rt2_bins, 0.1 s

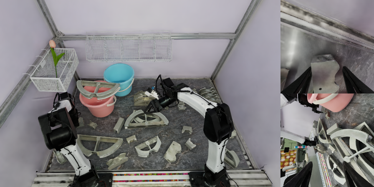R 315 10 171, -26 82 -51, 51 -33 -79, 68. L 326 487 32, 7 23 -97, 93 33 14, 69. Camera -122 62 864, 64 -1 -77, -1 -100 0

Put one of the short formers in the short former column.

0 128 128 128 128 128 128 65 128 128 128 128 128 128 65
